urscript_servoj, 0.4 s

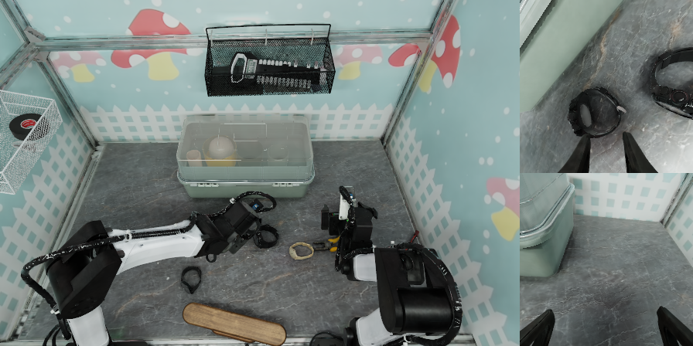R joints -1 87 19 46 1 -6, 375 -323 97, 92 -6 -39, -2 -99 11, 94. L joints -54 106 68 -22 -26 2, 320 1 81, 61 -8 -79, -60 -69 -40, 31. Camera -120 -71 886, 62 -1 -78, -1 -100 0
servoj([-0.0261, 1.5165, 0.3242, 0.7958, 0.0231, -0.0966]) # right
rq_move(0) # right
servoj([-0.9399, 1.8564, 1.1906, -0.3836, -0.4592, 0.0400]) # left
rq_move(172) # left

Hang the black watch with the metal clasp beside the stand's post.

servoj([-0.9300, 1.9412, 1.1618, -0.2655, -0.4494, 0.0579]) # left
rq_move(175) # left
